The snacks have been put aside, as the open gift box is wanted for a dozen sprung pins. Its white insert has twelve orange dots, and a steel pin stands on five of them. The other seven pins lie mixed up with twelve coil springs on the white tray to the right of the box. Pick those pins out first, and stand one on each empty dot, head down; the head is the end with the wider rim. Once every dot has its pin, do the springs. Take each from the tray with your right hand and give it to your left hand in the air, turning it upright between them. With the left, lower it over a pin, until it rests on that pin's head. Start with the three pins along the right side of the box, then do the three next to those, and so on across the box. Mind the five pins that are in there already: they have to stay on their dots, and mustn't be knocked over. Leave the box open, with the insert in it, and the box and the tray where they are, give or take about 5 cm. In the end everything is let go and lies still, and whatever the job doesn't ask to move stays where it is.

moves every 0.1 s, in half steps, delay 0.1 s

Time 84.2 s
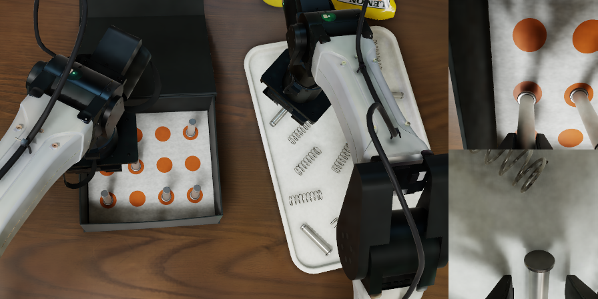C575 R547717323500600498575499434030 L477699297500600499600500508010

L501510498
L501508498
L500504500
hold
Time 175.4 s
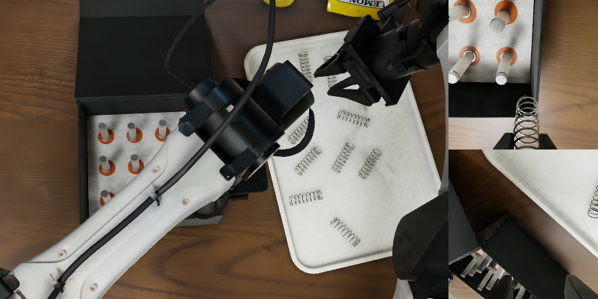C575 R557686326457590506578540452030 L515683286502600501600498509014

R661588587539400406500 L483512504502500505490
R645590574525412415500 L488500504
R628594557512424425500 L489500502
R593590530499450448500 L489500502
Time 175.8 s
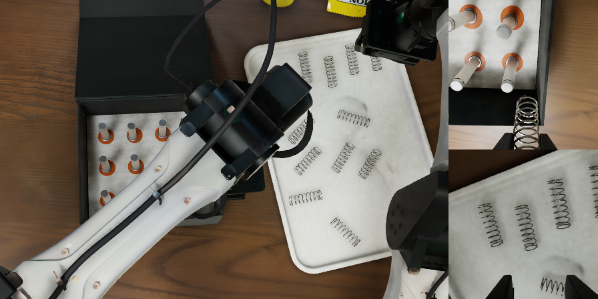C575 R575694341490598518599510499030 L514685286501600501600499509014

R565584510492470467500 L489500502
R542568497488486480500 L490496503
R530560490487494489500 L492492503
R525558486486498492500 L494490504
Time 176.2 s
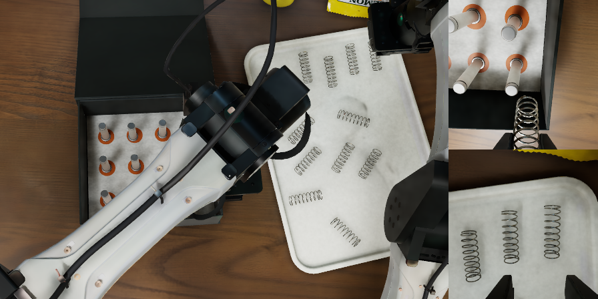C575 R580698345499598520599498511030 L513687286499600500600501509014

R525554486486498492500 L497488503
R523552485485500494500 L500488500
R523552485487500495500 L500494500
R520544488489500496500
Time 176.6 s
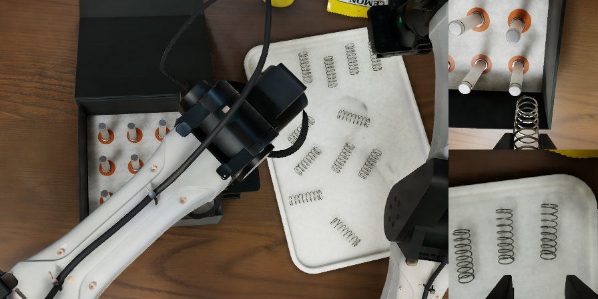C575 R581701344501598517599497512030 L512685286500600502600500509014

R514528492493500497500
R507512498
R500502500
R499494502
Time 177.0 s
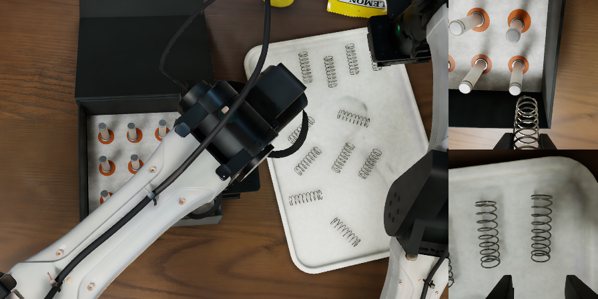C575 R583706342502599514599496512030 L512685286500600502600500509014

R499492502
R499492502
R499492504
R499492504
R499494504
R499496502
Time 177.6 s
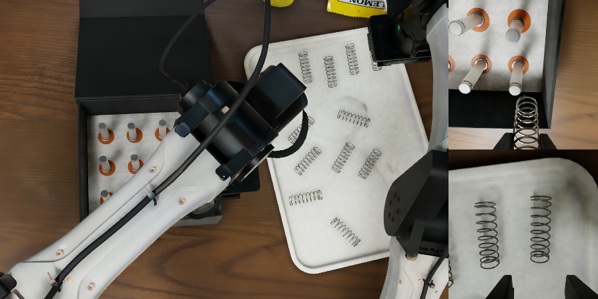C575 R583705343502599514599496512030 L512685286500600502600500509014

hold
hold
R502520501497502501500 L500504500
R506542502493502502500 L498506499
R507562505491502501500 L496508500
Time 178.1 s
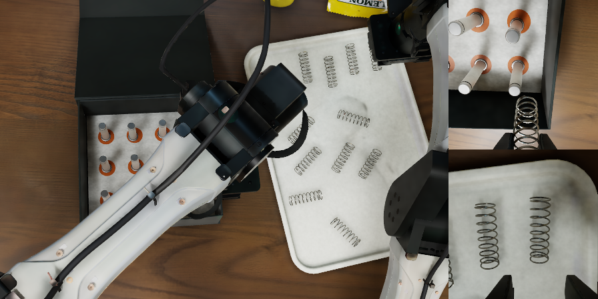C575 R583706344502599515599496512030 L512685286500600502600500509014

R507576503490502503500 L494506500
R504562500491502501500 L494504500
R505542504 L494500500
R503520508 L496496499
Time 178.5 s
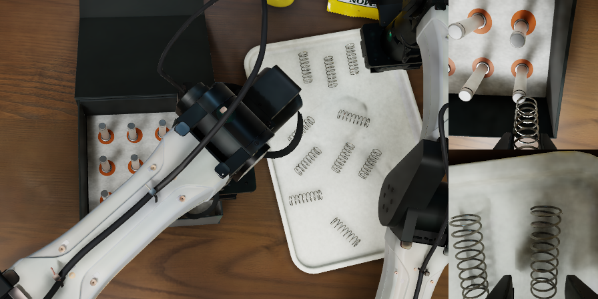C575 R584716343501600508599498512030 L511688286499600501600501509014

R503510508 L498492499
R504508506 L501490498
R502508505 L500492500
R502508505 L500492500
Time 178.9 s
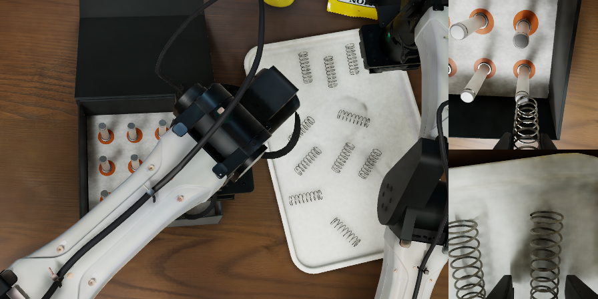C575 R584716344501600509599498512030 L511688286499600501600501509014

R504508501 L500492500
R503508499 L503492499
R503504499 L502494501
hold
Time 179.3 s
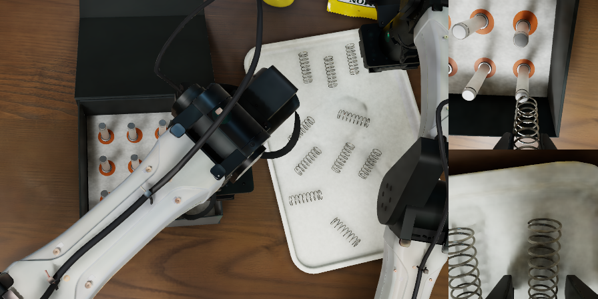C575 R584717344502600510599497512030 L511687286500600502600500509014

hold
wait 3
R499502497499500502471 L498502499
R499502497499500502471 L494504500
R499502497499500502488 L494506498
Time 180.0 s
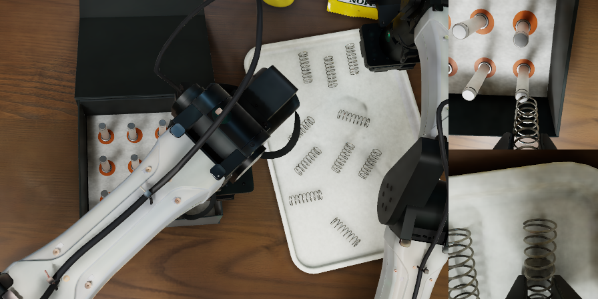C575 R585717344502600510599497511014 L511687287500600502600500509014

R498502499499500502488 L493510497
R496502499499500502488 L495512496
L495514496
L495514496
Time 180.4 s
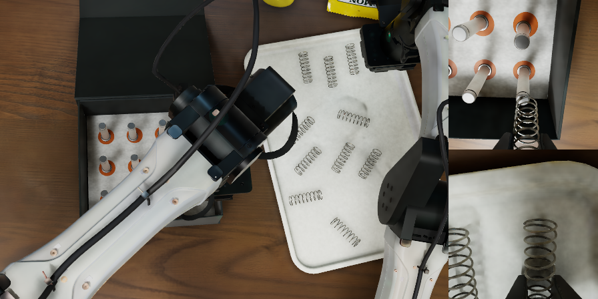C575 R585717344502600510599497511014 L511688287500600502600499509014

L495514496
L495514496
L495514496
L495514496
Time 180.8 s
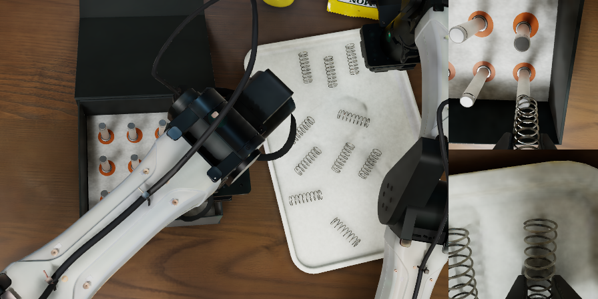C575 R585717344502600510599497511014 L511689287501600503600499509014

L495514496
L495514496
L495514496
L495514496
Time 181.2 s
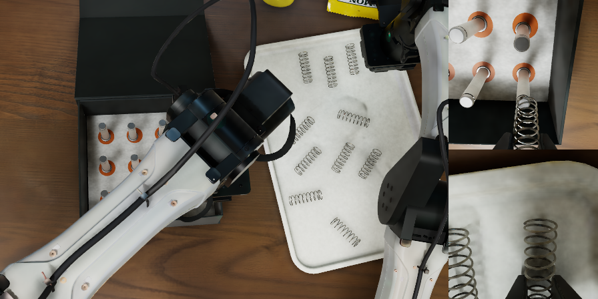C575 R585717344502600510599497511014 L510689286501600503600499509014

L497514497
L496514499
L496512499
L496512499
L499512497
L499512497
L499512497
L499512497
L498512499
L499512497
L499512497
L499504497
L499498497500500500490
L498488499503500499490
L498480499503500497490
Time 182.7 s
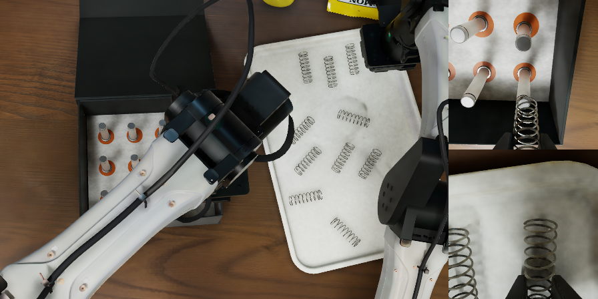C575 R585717344502600510599497511014 L510689286501600503600498509014

L500472500506500496490
L500464500507500494490
L517454494503500497490
L535442488501500498490
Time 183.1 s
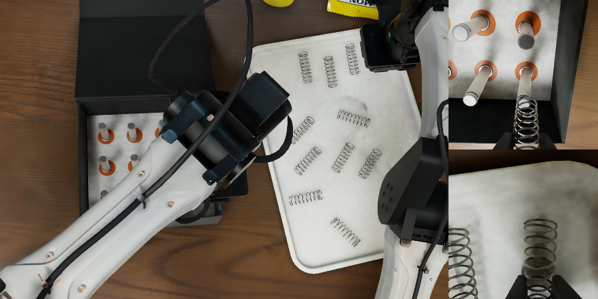C575 R585717344502600510599497511014 L509689285500600502600500509014

L541452499503500497490
L538482506503500499490
L517502507
L504506512
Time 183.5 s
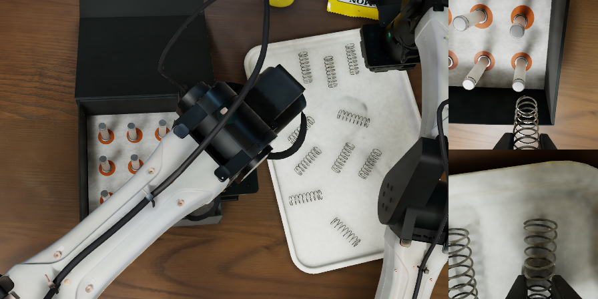C575 R585717344502600510599497511014 L512686286498600500600502509014

L505494510
L505490504
L505486504
L504486506
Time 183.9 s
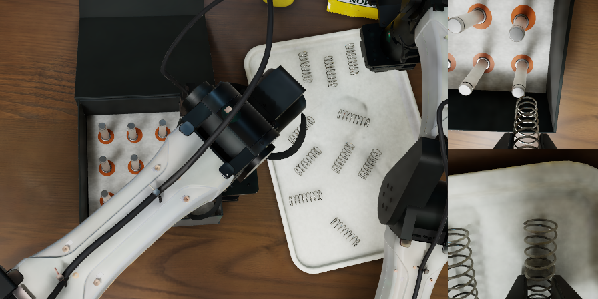C575 R585717344502600510599497511014 L512687286498600500600502509014

L505486504
L505484504
L505484504
L504484506
L504486506
L505486504
L505486504
L505488504
L503490503
L502492501
L500494500
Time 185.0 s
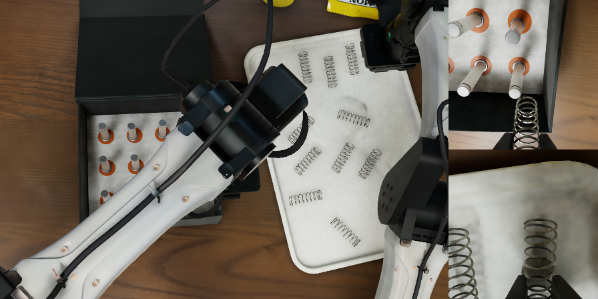C575 R585717344502600510599497511014 L512686287499600501600501509014

L501496498
hold
hold
hold
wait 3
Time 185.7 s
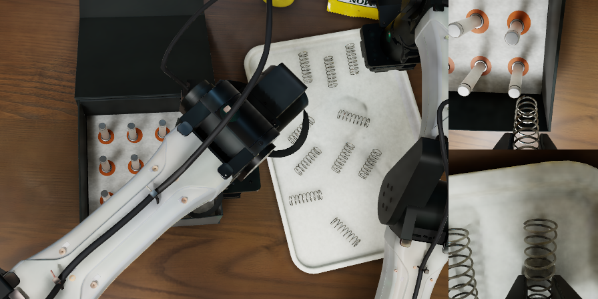C575 R585717344502600510599497511014 L512685287500600502600500509014

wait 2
L496502499
L496504500
L494506498
L493510497
L491514496
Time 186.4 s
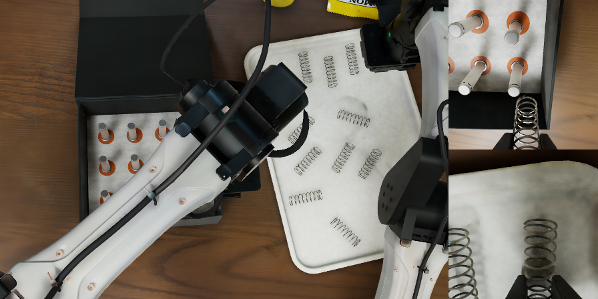C575 R585717344502600510599497511014 L512685287501600503600499509014

L488516497
L490516498
L492514499
L492512499
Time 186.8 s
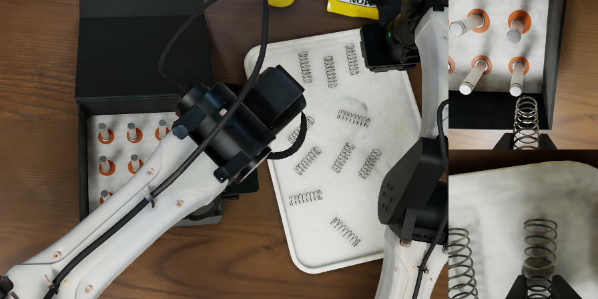C575 R585717344502600510599497511014 L512685286500600503600499509014

L492512499
L494510500
L495506502
L497504501
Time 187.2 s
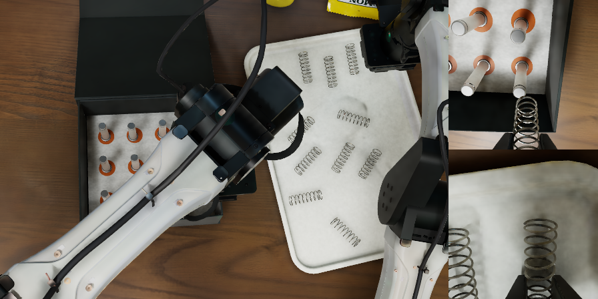C575 R585717344502600510599497511014 L511686286500600502600500509014

hold
hold
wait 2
L497504501
L493506502
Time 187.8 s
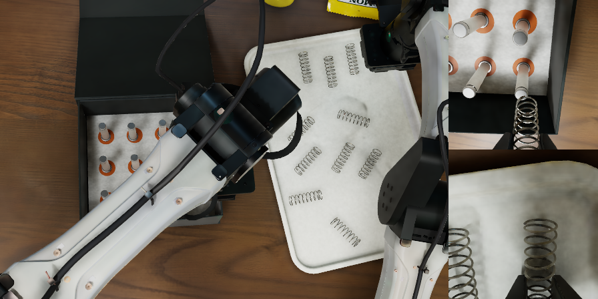C575 R585717344502600510599497511014 L511687286500600502600500509014

L492508499
L494506498
L499506497
L500508500
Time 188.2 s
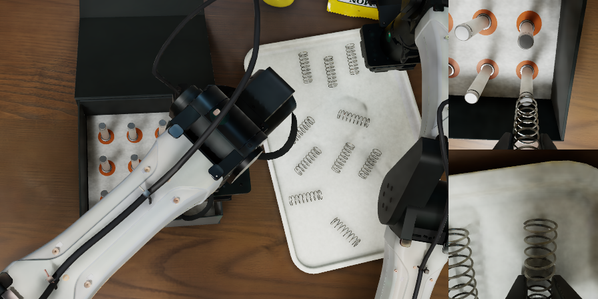C575 R585717344502600510599497511014 L510689286499600502600500509014

L500508500
L501508498
L499508497
L499508497
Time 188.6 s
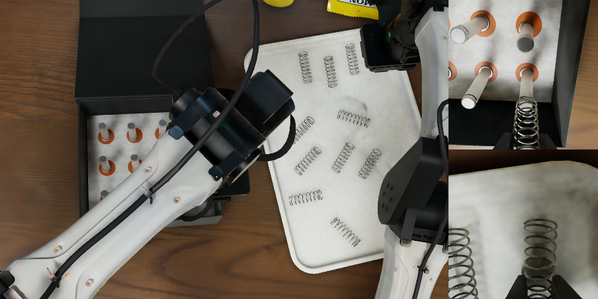C575 R585717344502600510599497511014 L510690286499600502600501509014

L500504500
hold
hold
hold
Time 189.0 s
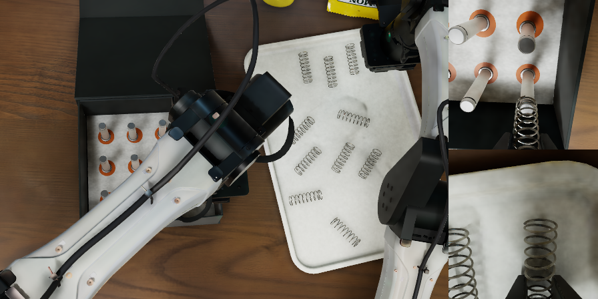C575 R585717344502600510599497511014 L510691286499600501600501509014

R499492502503500499490 L500514500
R500482504 L500528500
R499458497504498500490 L498540495
R498432495509498499490 L496544494
R468408462515482510490 L498542495
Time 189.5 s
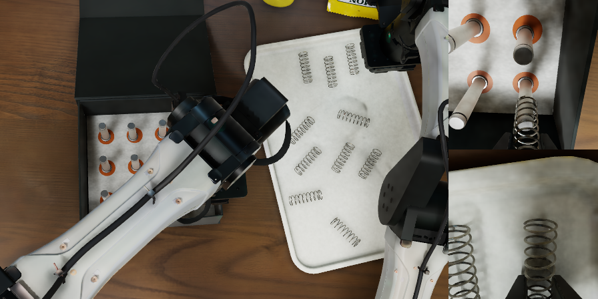C575 R584717342501600508599499511014 L510697286500600502600500509014

R441386436524466522490 L498538495
R414376417534450535490 L498530495
R399376418546440542490 L498526495
R389388411551434546490 L499516497
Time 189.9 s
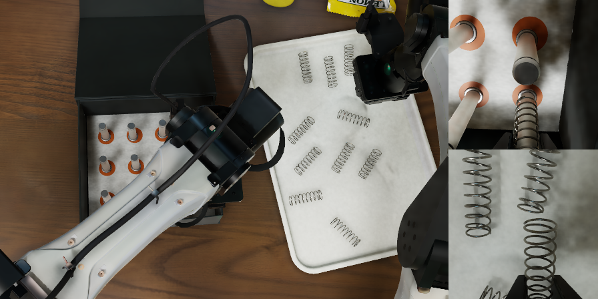C575 R572708325482598512595514528014 L510702286500600502600500509014

R386402406555432547490 L499510497
R384408407559434547490 L499508497497500501514
R382406407565436547490 L499508497497500501514
R382404407571440545490 L499508497497500501511
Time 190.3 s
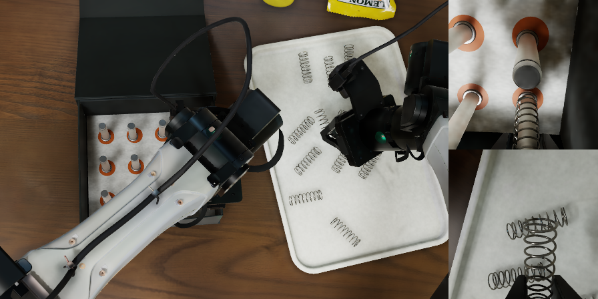C575 R554702304452585522576528558014 L510702286500600502600500509026

R379404403575442544490 L499506497
R378408401578446543490 L499484497
R375410397579448544490 L499462497
R381418419567458537490 L504428501499496497500
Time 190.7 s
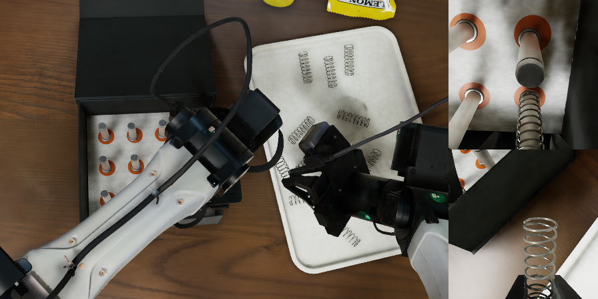C575 R536694286429561534553516583014 L508701285498600500600502509026

R388428441554466532490 L513400510501492492500
R413444475531480521490 L516402508494460476500
R439462496508492512490 L520414504485428462500
R468468511502500505490 L515426495472404457508
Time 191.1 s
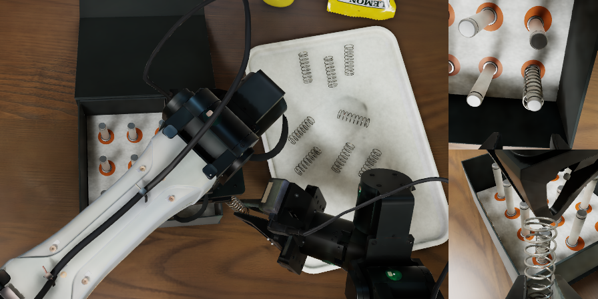C575 R521688278416544533538503592014 L508689286504600497597496522026

R485472516504504501490 L520424488462394455508
R495476517506504500490 L524422482450390457507
R499476519509504499490 L526424478443390458500
R498476516511504498490 L528420479443404465505
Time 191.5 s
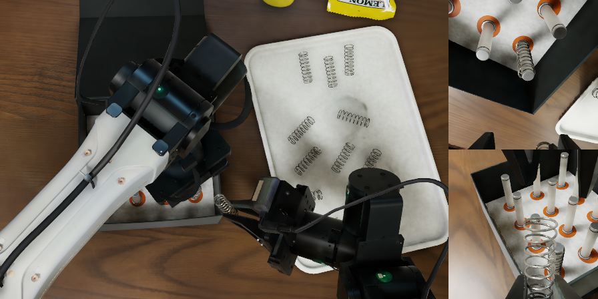C575 R519687278416543532539507592014 L508681286527596487570490570036

R498478516511502498490 L527412476446418468500
R499480514510502497490 L537444478464446477500
R499480513510502497490 L545478479479468483500
R500480511509500499490 L543506478487484489500
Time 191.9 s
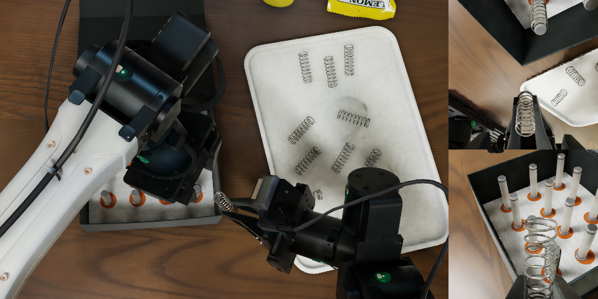C575 R519687279416544534540505592014 L511674284542589481543499590039

R500480511506500500490 L537526471490492494500
R499486508 L533528470491496496500
R500492504 L530520473493496497500
L521506478493498497500
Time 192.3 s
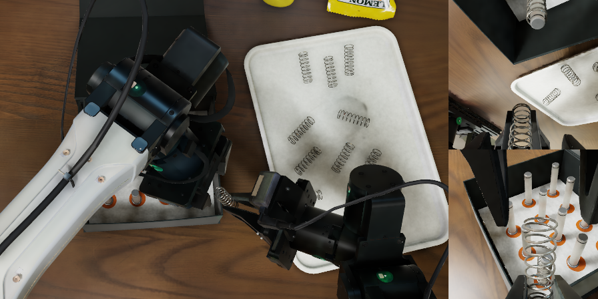C575 R519685280417543535540502592014 L514680283544588481540501592039

L516496481494498498500
L513490484
L513490484
L513490484
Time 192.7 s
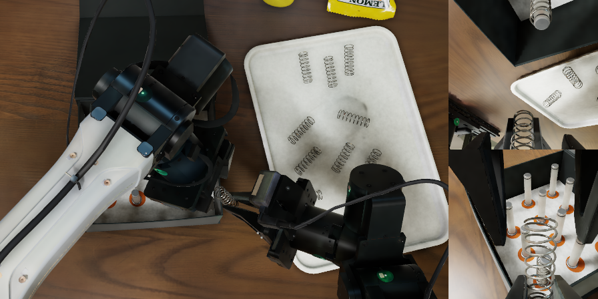C575 R519685280417543535540502592014 L515681282543588480539502592039

L513490484
L511492487
L506494491
L501496496
